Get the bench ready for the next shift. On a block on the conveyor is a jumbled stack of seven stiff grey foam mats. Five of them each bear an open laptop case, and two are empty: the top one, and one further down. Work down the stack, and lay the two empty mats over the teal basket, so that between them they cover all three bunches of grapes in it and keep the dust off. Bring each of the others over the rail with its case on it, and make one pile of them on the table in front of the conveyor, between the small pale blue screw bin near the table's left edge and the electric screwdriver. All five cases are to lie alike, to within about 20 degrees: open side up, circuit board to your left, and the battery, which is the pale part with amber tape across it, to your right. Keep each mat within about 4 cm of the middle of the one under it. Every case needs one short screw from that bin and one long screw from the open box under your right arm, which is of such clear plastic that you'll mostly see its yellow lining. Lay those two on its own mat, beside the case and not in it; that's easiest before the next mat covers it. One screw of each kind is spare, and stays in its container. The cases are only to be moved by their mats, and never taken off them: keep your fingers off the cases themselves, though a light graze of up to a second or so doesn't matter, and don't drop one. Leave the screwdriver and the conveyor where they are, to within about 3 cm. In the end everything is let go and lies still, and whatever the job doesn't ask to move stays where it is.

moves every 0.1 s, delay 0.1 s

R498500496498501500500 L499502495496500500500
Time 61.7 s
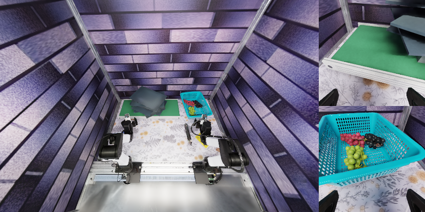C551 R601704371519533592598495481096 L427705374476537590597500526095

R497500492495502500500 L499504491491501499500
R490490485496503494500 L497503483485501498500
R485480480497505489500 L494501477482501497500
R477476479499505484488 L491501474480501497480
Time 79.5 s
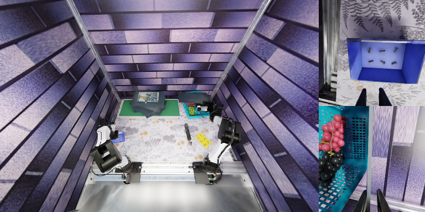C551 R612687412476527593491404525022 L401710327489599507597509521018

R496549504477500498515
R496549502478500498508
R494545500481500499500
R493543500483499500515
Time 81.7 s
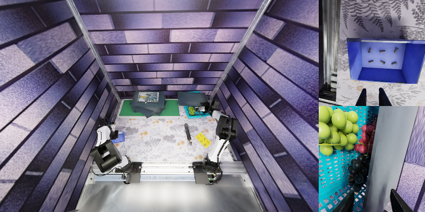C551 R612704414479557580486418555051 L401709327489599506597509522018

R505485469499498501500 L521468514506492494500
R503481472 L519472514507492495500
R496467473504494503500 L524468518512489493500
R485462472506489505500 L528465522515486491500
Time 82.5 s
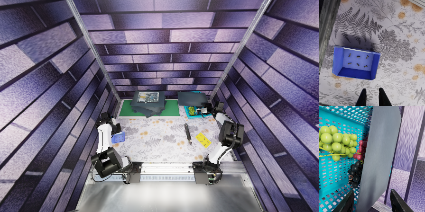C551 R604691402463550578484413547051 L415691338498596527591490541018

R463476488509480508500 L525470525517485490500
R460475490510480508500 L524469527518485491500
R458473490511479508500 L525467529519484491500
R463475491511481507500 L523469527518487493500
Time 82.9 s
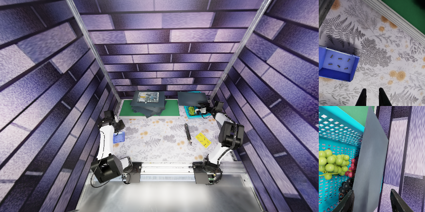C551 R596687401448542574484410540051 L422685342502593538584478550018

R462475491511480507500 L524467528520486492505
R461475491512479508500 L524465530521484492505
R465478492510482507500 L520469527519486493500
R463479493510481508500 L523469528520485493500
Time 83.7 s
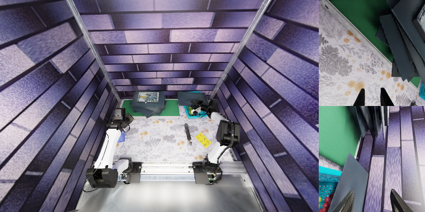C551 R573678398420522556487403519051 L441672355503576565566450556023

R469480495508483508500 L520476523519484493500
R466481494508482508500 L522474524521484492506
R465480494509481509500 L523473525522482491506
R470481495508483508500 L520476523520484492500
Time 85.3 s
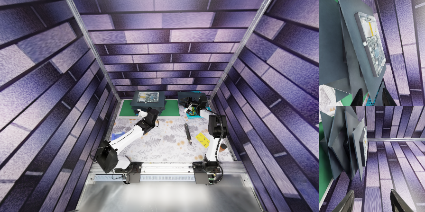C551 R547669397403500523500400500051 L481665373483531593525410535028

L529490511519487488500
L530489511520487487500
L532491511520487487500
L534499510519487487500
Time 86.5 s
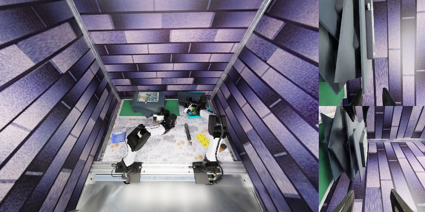C551 R547669397402500522500400500051 L507678383463505593502400506028

L510501501505497497500
L510502501504498498500
L510502501503498498500
L510502500503498498500
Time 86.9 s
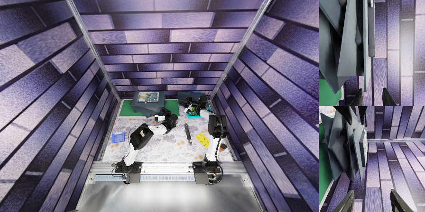C551 R547669397402500522500400500051 L508679384461503592500400503028

L509501500503499498500
L507500499
L506500498
L505498498
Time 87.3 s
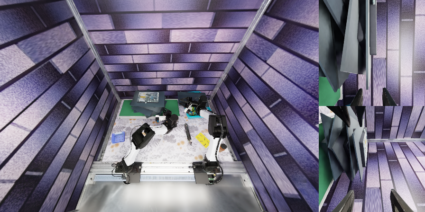C551 R547669397402500522500400500051 L510680384461502592499400501028

L505499498
L505500498
L505500498
L503500499
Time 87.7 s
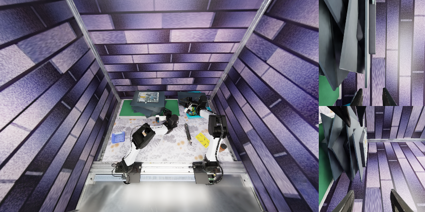C551 R547669397402500522500400500051 L511680384461501592499400500028

hold
hold
hold
hold
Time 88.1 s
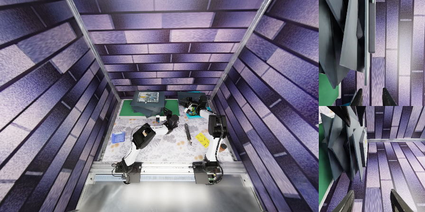C551 R547669397402500522500400500051 L511679384461501592498400500028

hold
L500501500500500500513
L500501500500500500513
L500500500500500500507
hold
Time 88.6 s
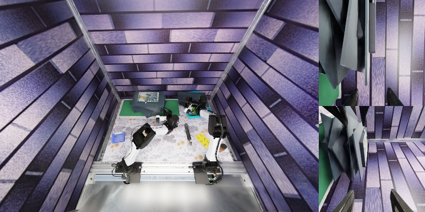C551 R547669397402500522500400500051 L511680384461501592498400500040

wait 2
L500500508500503500500
L500500516500507500500
L498500523500509500500
L493500529499509500500
L490501529499508500500
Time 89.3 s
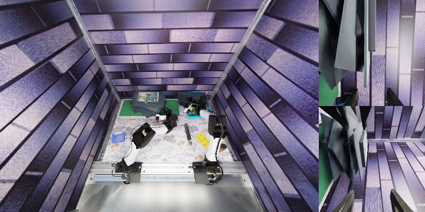C551 R547669397402500522500400500051 L510679387464501593498400500040

L492501527499508500500
L495501519500506501500
L497501513500504501500
L499501507500503501488
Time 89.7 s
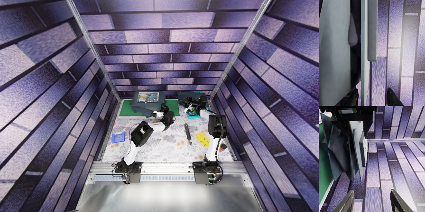C551 R547669397402500522500400500051 L506680394468501595498400501040

L500500505500503500488
L500499504500502499493
L499499503
L499499503
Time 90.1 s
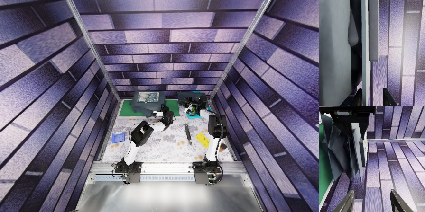C551 R547669397402500522500400500051 L507680395469501595499400501029

L499499503
L499499503500501499471
L499499502500501499471
L499498501500501499489
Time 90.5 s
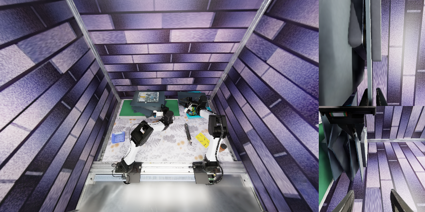C551 R547669397402500522500400500051 L507681395470502595499400502008

L499496500
L499496500
L499495500
L500492500
L500488500501500500498
L500480500
L500472500
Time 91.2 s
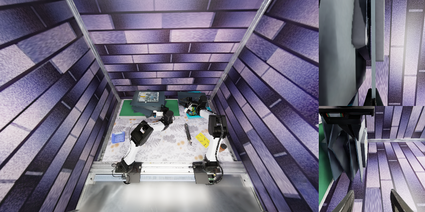C551 R547669397402500522500400500051 L506681396470503595499400503003

L500466500
L500459499503500498498
L499460498504500498498
L498461496505499497498
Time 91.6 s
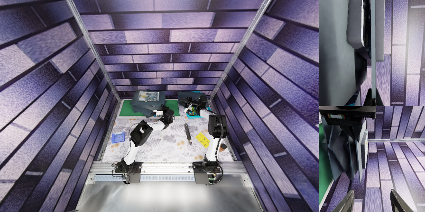C551 R547669397402500522500400500051 L507680397472505596502400506003

L497464496505498497498
L497466496505498496498
L497466496506498496498
L497465496506498496498
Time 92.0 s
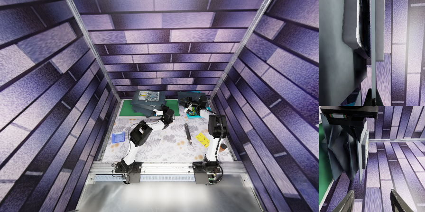C551 R547669397402500522500400500051 L507680397472506596503400507003

L497466497506498496498
L498475497505498497498
L498488498502498499498
L500502499
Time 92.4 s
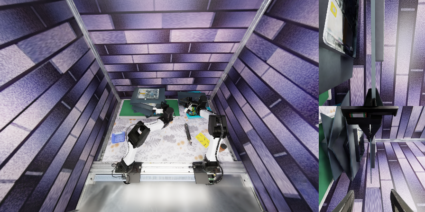C551 R547669397402500522500400500051 L506669396471501596497400500003

L502509500
L503509500
L503509500
L503509501
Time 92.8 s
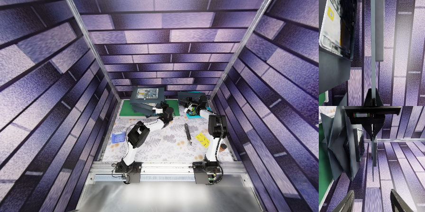C551 R547669397402500522500400500051 L506669396469501595497400500003

L502508501
L502508501
L502508501
L502508501
L502508501
L502507501
L501506501
L501505500
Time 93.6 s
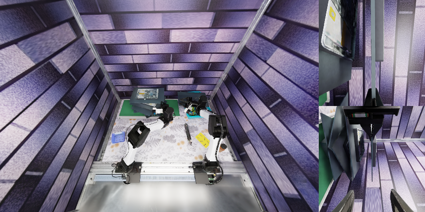C551 R547669397402500522500400500051 L506670396470501595498400501003

L500502500
hold
hold
hold
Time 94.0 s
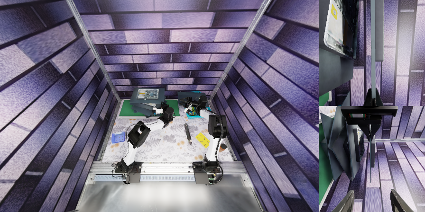C551 R547669397402500522500400500051 L506671396470502596499400502003

L501498496501503499498
L502496493502506498498
L502490485502512498498
L501478478504517496498
L499461468507522493498
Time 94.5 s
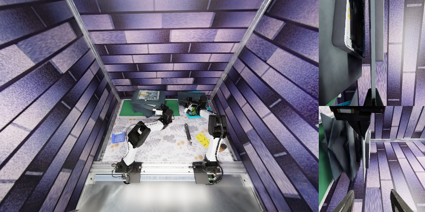C551 R547669397402500522500400500051 L506677394477506597503400507003

L499447462510525490498
L498444459511526489498
L498448459511528490498
L497455460511529491498
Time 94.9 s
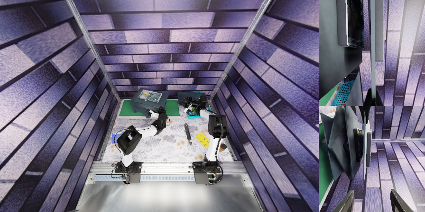C551 R547669397402500522500400500051 L504673383500507600502400507003

L497459460511529492498
L496459462512529492498
L493456464513529491498
L493454465514530491498
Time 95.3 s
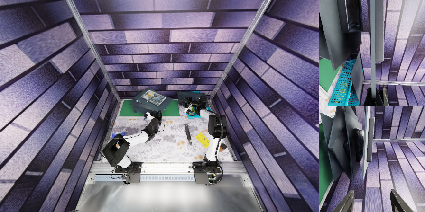C551 R547669397402500522500400500051 L501671369531508595503400507003

L494453464515531491498
L495455464515532492498
L496458464515532493498
L497461464515533494498
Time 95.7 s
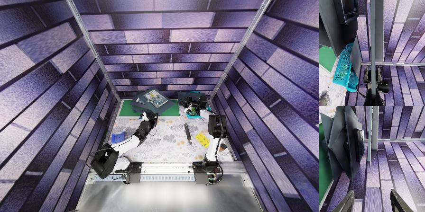C551 R547669397402500522500400500051 L495668362554505584501400505003

L498462464516533495498
L496468467514533496498
L493473470513532497498
L492477474512531497498
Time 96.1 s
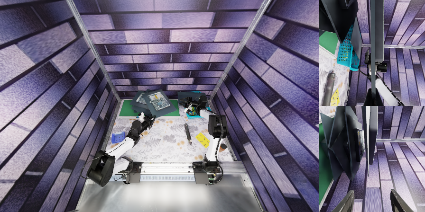C551 R547669397402500522500400500051 L491670357574505567501400507003

L494479476512528497498
L498480479512525497498
L500479483512521497498
L499475486514518497498
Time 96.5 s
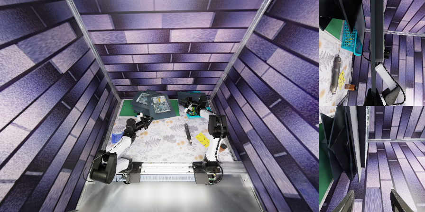C551 R547669397402500522500400500051 L487673354585507552501401512003

L499474489514515496498
L499476491513514497498
L499476492512513497498
L499477492511513497498
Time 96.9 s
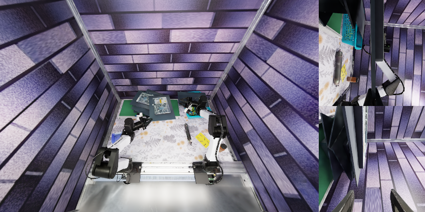C551 R547669397402500522500400500051 L485674353589506545501401510003

L500477493511512497498
L502477493511510497498
L503476493510509498498
L504475493510507498498
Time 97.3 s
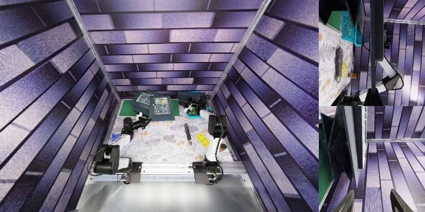C551 R547669397402500522500400500051 L484675353591505540501400510003

L503475495510506498498
L502475497510504498498
L501475498510504498498
L501477498510503498498
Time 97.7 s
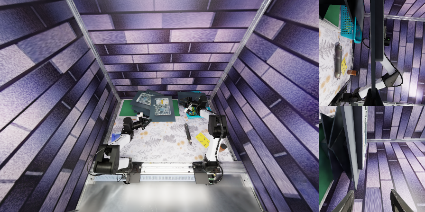C551 R547669397402500522500400500051 L485674352593504537500401510003

L500480500510501499498
L499485501509500499498
L498489501507499500498
L498493501505498500498
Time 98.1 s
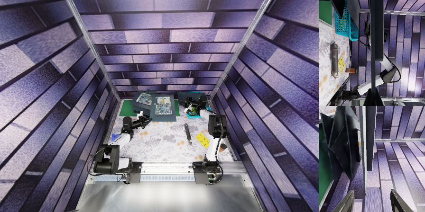C551 R547669397402500522500400500051 L486670351594501534499400505003

L499496501503498500498
L499498501
hold
L500502501
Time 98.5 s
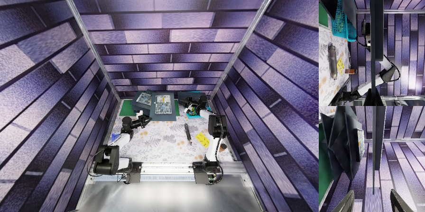C551 R547669397402500522500400500051 L485668351594499534499400501003

L500502501
L500502501
L500502501
L500503500
L500503500
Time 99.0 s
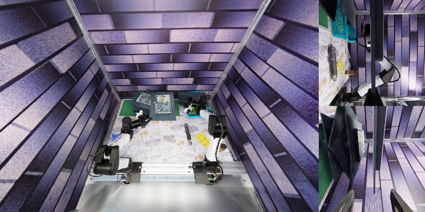C551 R547669397402500522500400500051 L485668352594499535499400500003

L500503499
L500503499
L500503499
L500503499
L501503499
R496499499 L500503499
R492499498 L500503499
R483498496500499500500 L500503499
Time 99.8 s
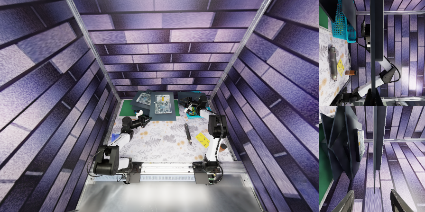C551 R546669397402500521500400500051 L485668352594499535499400500003

R475497494500498500500 L501503499
R472497494 L501502499
R474497496500500500500
R480496498
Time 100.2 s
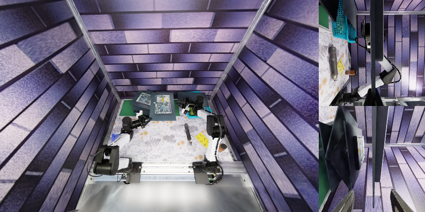C551 R537669395401500517500400500051 L485668352594500535499400501003

R489495500
R491495501500502500500
R492494501
R491494500
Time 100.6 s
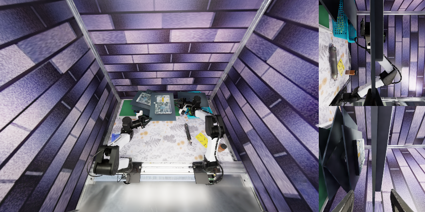C551 R534670394401500517500400501051 L485669352594500535499400501003

R491493500
R491493500
R493493500502501500500
R493492500
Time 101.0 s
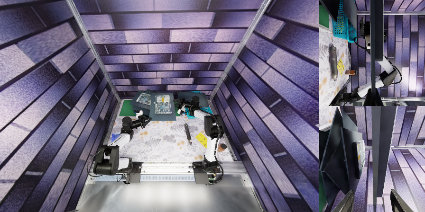C551 R530670394401500516500400502051 L485669352594500535499400501003

R496492500502500500484
R498493501502501500484
R500493501501501501491
R500494501
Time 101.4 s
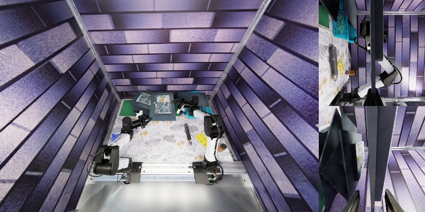C551 R529669393401500515500400501036 L485669352594500535499400501003

R500495501
R500495501
R500495501501501500464
R500496501501501500464
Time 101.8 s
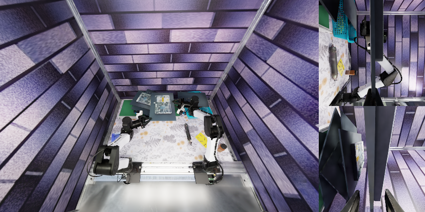C551 R529669394401500516500400500015 L485669352594500535499400501003

R500496501501501500486
R500496500
R500497500
R500497500
R500497500
R500497500
R500497500
R500497500
R500497500
R500497500
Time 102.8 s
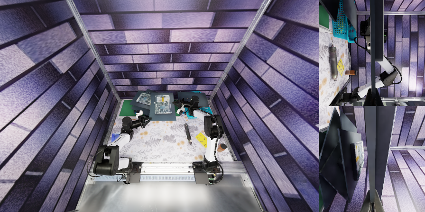C551 R529669394401500516500400501003 L485668352593500535499400501003

hold
hold
hold
hold
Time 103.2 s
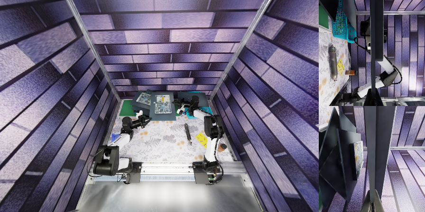C551 R529668393401500516500400500003 L485668351594499535499400500003

hold
L500502501499500500540
L500503501498500500540
L500505501496500500539
R501499497 L500510501492501500514
R501499496500497501497 L500511501491501500507
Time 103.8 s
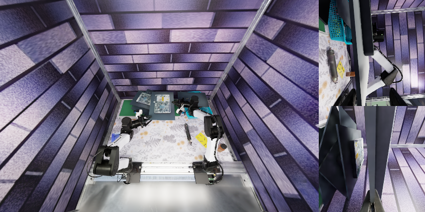C551 R529669395402500519500400500004 L485666351593497535500400493054

R501499496500497501497 L500511501491501500500
R501499496500497501497 L496511500491502500500
R501499497 L492511498491503500500
R501500497 L481510496492504500500
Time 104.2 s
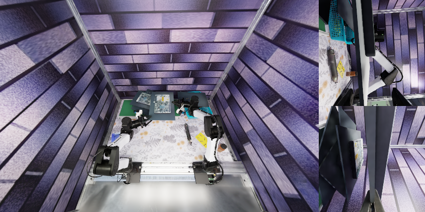C551 R529668394402500518500400499004 L485666351594498535500400494054

R500501499 L471509495492505500500
L464514496492499501500
R500502501 L461520497492495502500
R500502502 L470521497493494503500
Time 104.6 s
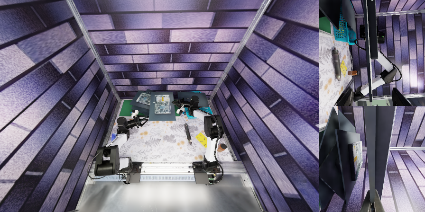C551 R528667393401499516501400499004 L475667352593499537501400494054

R500502502 L471527493492489505500
R500502502 L470533490491484507500
R501500501499505499497 L468537487491481510494
R501497501500509498497 L469539488490479512494
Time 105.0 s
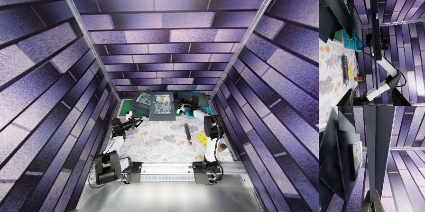C551 R528668393401499516501400499004 L464669350587504549509401493053

R499492495500516497497 L471541487489480514490
R498479489502522496497 L471544486487481516493
R492466476504525494497 L472544485486483517491
R489461468506525494497 L473542485485484517494
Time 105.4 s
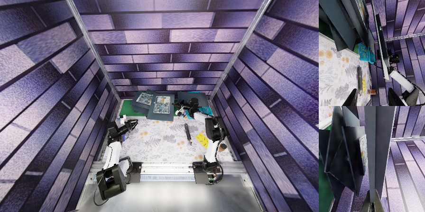C551 R529671391405505531497400507004 L455674347573517567526404496042

R492468474506521494498 L480533488487489513500
R495478476504520495498 L482527488489491513494
R497486476501521494498 L483524489489492513494
R498489471499523494498 L481523488489492513500
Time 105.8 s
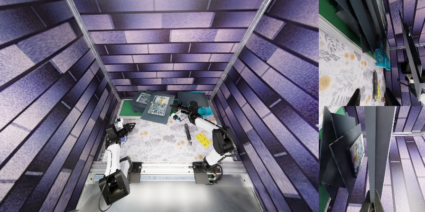C551 R523663379412509546493400506004 L448681345560532573541409506034

R498482467501523495498 L481521488489493514494
R498474464503522497498 L480522487488493514494
R501473466504522498498 L482522486488494514500
R505474467502523499498 L481522485487494515494
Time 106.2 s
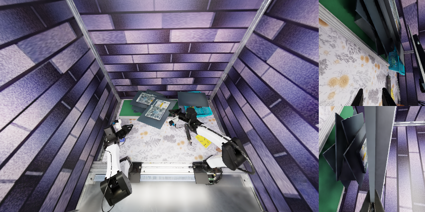C551 R520663366423519560486402514004 L442684343548545575554417514027

R508476468501524500498 L480522485486495516494
R510477473502523502498 L482520486486496514500
R513479473502525503498 L480522484485497515500
R514479471501527504498 L479525483483497516500
